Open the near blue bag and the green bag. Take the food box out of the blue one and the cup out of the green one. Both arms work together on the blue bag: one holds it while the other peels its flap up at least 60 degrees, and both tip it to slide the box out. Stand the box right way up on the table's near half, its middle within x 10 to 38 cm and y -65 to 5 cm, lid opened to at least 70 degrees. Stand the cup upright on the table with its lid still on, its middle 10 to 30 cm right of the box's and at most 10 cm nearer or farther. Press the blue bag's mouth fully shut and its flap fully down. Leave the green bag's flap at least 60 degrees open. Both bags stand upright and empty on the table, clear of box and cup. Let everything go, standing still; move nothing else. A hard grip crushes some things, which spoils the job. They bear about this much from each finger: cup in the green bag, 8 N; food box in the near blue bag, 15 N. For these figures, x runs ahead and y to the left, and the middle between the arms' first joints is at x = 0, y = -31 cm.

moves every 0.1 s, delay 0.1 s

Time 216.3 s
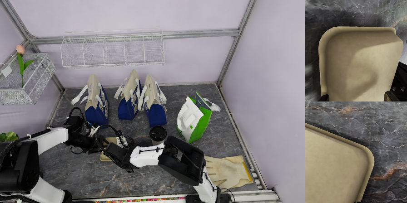C550 R460704338479575563593496536000 L438697335569572507572431508062

R496500497 L510487498500502489500
R497500498 L511487498500502490500
R497500498 L511487499500502490500
R498500498 L511487499500502491500
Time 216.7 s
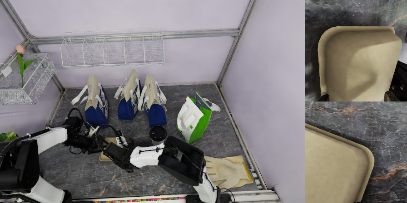C550 R460704338478575562593497537000 L437697335570571507571430508062

R498500498 L512487499500501491500
R498500498 L511487499500501491500
R498500498 L511487500500501491500
R498500498 L511487499499501491500
R498500498 L511487499500501491500
R498500498 L511487500500501491500
R498500498 L511487500500501491500
R498500498 L511487500500501491500
R498500498 L511487499500501491500
R498500498 L511487500500501491500
R498500498 L509486499500501487500
R498500498 L507486499500501483500
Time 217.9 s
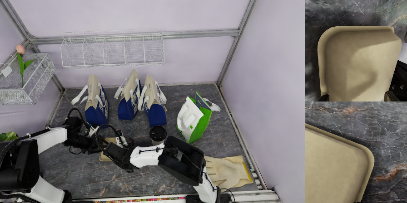C550 R460704338478575562593497537000 L437697335570571507570429508062

R498500498 L508486499500501484500
R499500498 L509486499501502487500
L510487499501502490500
L510487500501502490500
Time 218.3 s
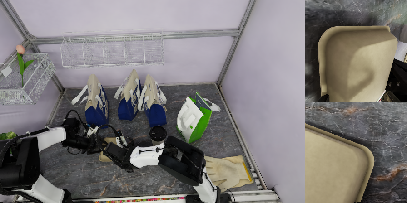C550 R459704338477575562593498537000 L436697334575566507566425508062

L510487501501501491500
L510487501501501491500
L510487501501501491500
L510487501501501491500
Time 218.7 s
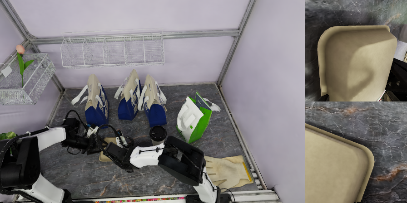C550 R459704338477575562593498537000 L436697334575566506565424507062

L510487501501501491500
L510487501501501491500
L510487501500501491500
L510487501501501491500
L510487501501501491500
L510487501500501491500
L510487501500501491500
L508486501501501490500
L507486501501500490500
L507486500500500490500
L508486501500500491500
L508487501500501491500
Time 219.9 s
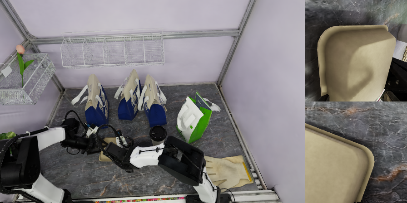C550 R459704338477575562593498537000 L436696334576564507564423507062

L508487501500501491500
L509487501500501491500
L509486501501501492500
L509486502501500492500
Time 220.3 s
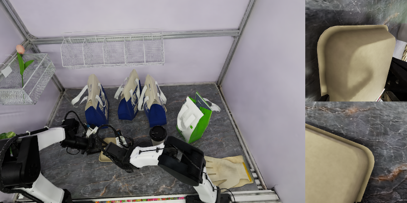C550 R459704338477575562593498537000 L436697334577564506563423507062

L509486502501500492500
L509486501501500492500
L509486501501500492500
L509486501501500492500
L509486501501500492500
L509486501501500492500
L509486502501500492500
L509486501500500492500
L507485501501500490500
L505485501501500488500
L505485501501500488500
L506486501501501490500
R502501500 L508486501501501491500
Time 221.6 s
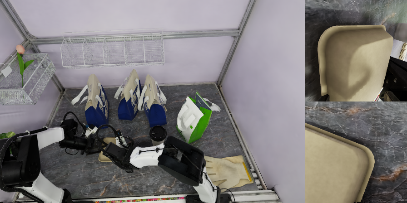C550 R459704337476575562593499537000 L435696334579561507561421507062

R502501500 L508486502501501492500
R502501500 L508486502500500492500
R502500500 L508486502500500492500
R502501500 L508486502500500492500
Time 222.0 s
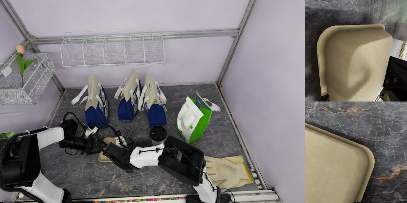C550 R459704337476575562593499538000 L435696334579561507561421506062

R502501500 L508486502500500492500
R502501500 L508486502500500492500
R502501500 L508486502500500492500
R502501500 L508486502500500492500
R502501500 L508486502500500492500
R502501500 L508486502500500492500
R502501500 L508486502500500492500
R502501500 L508486502500500492500
R502501500 L506485502500500489500
R502501500 L504485502500500486500
R502501500 L505485502500500487500
R502500500 L506485502501500489500
R503500501 L506485502501500492500
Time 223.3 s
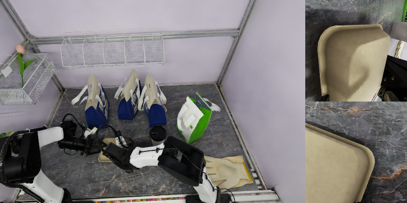C550 R459704337476575561593499538000 L435696334582557506557418506062

R502500501 L506485502501500492500
R503500501 L507485502501500492500
R503500501 L507485502500500492500
R502500501 L506486502500500493500
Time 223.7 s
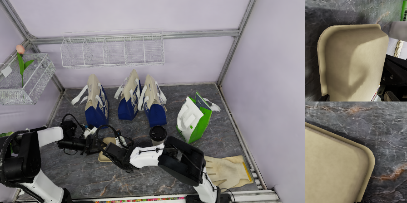C550 R459704337476575561593499538000 L435696334583556506556417505062

R502500501 L506487502500500493500
R502500501 L506488502500500493500
R502500501 L506489501500499493500
R501500501 L506490501500499494500
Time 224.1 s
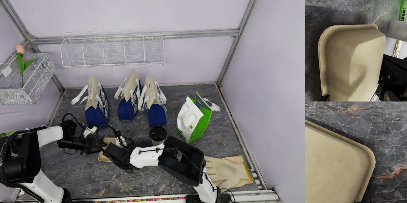C550 R459704337476575561593498538000 L435695334583556506555417505062

L506490501500499494500
R501499501 L506491501500499494500
L506491501500499494500
R501499502 L506491501499499494500
L506491501499499494500
L506491501500499494500
L506491501499499494500
L506491501499499494500
R501499502 L506491501499499494500
L506491501500499494500
R499500502 L508493501499499496500
R498500501 L510495501499499498500
R497501501 L513497501499499500500
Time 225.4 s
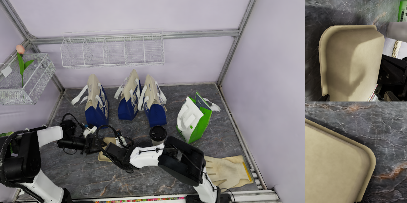C550 R459704337477576561593498538000 L435694334583555507555416505062

R496501502 L513498500
R492500502 L512497498500500502500
R487499502501500503500 L510496498500500504500
R487499502501500503500 L510495498501501503500
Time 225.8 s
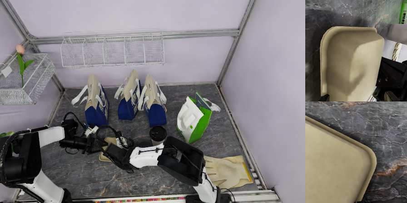C550 R460705337479576561593495537000 L437695335582557507556418507062

R486499502501500504500 L509496498
R486498501501499505500 L508496497
R486498501501499505500 L508496496
R486498501501499505500 L508496496
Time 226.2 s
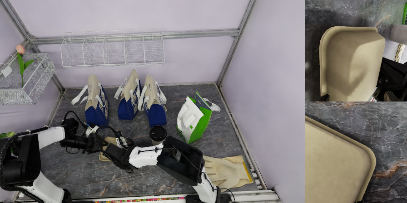C550 R460705337480577561593494537000 L437695335581559507558419507062

R486498501501499505500 L508496497
R486498501501499505500 L508496496
R486498501501499505500 L508496496
R486498501501499505500 L508496497
R486498501501499505500 L508496496
R486498501501499505500 L508496496
R486498501501499505500 L508496496
R486498501501499505500 L508496496
R486498501501499505500 L511493497500501501500
R486498501501499505500 L513491497500501503500
R486498501501499505500 L512491497
R486498501501499505500 L512491497
R486498501501499505500 L511492497
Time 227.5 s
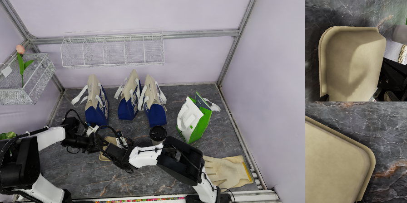C550 R461705337481576562593494537000 L437694335578562507562422507062

R486498500501499505500 L510493497
R486498500501499505500 L510493497500502497500
R486498500501499505500 L510493497500502497500
R486498500501499505500 L510493497500502497500
R485498500501499505500 L510493498500502497500
R486498500501499505500 L510493498501502497500
R486498500501499505500 L510493498501502497500
R486498500501499505500 L510493498501502497500
R486498501501499505500 L510493498501502497500
R486498500501499505500 L510493498500502497500
R486498500501499505500 L510493498500502497500
R486498500501499505500 L510493498501502497500
R486498501501499505500 L512493498500502501500
R486498501501499505500 L513494498500502505500
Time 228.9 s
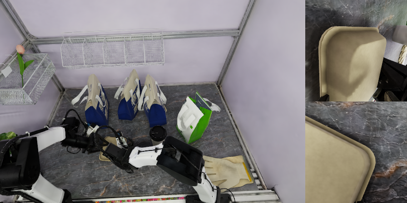C550 R461705337481576562593494537000 L437694335577563507562422508062

R486498500501499505500 L513494499500502506500
R487498500500499505500 L511493500501501505500
R489497502501500504500 L506495501501500503500
R508504508502504497500 L496498505501497505500
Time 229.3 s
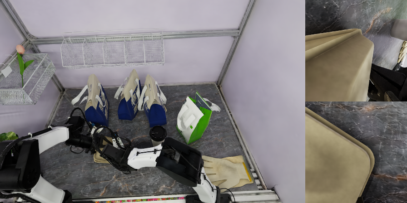C550 R453703334470575559591504542000 L443693333577563502563423506062

R523511512501506492500 L491500507502496507500
R524512510501506491500 L490502507502496508500
R523510509501506492500 L490502507502497508500
R521509506501505492500 L491504506502498507500
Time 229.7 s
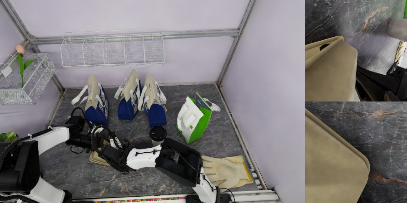C550 R451703335469574559591505542000 L444692333578563503562422507062

R516508502500503493500 L492505504501498506500
R511507499500501495500 L494505502501499505500
R508506498500501497500 L496504502501499503500
R505504499 L497502501
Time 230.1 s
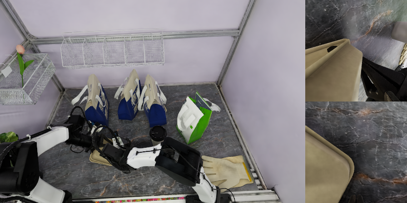C550 R455704336475575561592499539000 L442692334575566504566425507062

hold
hold
R498499500
hold
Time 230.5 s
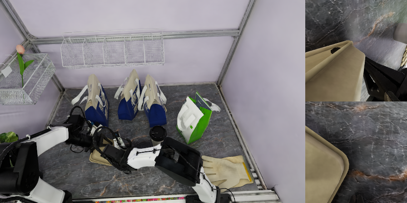C550 R456705336476575561592498538000 L442693335574567505567426507062

R498499500
hold
hold
R498499500 L501501498
R498499500 L501501498
L501501498
R498499500 L501501498
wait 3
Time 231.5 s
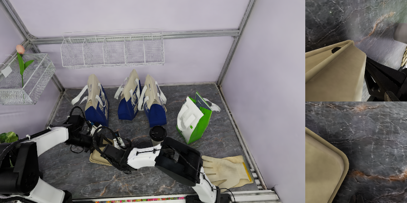C550 R456705336476575561592498538000 L441693334574567505567426507062

R497500500 L489500499500501496500
R496499499 L478500499500501492500
R495499499 L468501498500500489500
R493497500 L467503495499502487500
R493497501 L470499495500504487500
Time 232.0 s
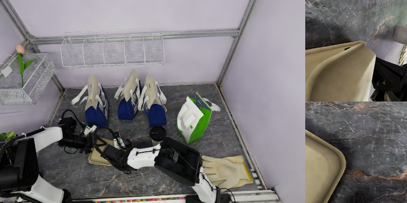C550 R456706336476575561592498538000 L433694335577563509562422508062

R493497501 L474496496501505488500
R494497500 L482494495501505489500
R494497499 L487496493500505491488
R495497499 L490498493498504492488
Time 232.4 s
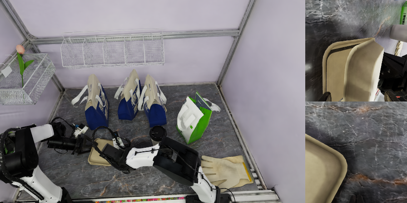C550 R455706337476575562593499538000 L423694334583555510555417505059

R495497498 L490500495497503493494
R496497498 L494499496497502495500
R496497498 L495499496497502495489
R496497497 L496499496497501495489
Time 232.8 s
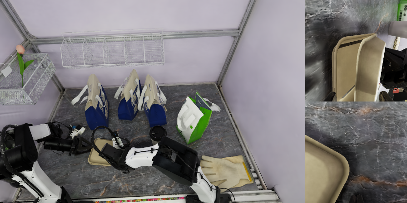C550 R454706337476575562593499537000 L420695333585552508552414502048

R495497497 L494500497496501495494
R495497498 L493501497495500495500
R497499498 L493500498495501495500
L495500497495501496500
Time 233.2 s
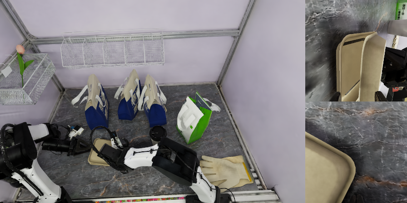C550 R453705337475575561592499538000 L417695333586550509550413501040

L498499497495501497500
L501499496495501497500
L501499496495500497500
L501499496495500497500
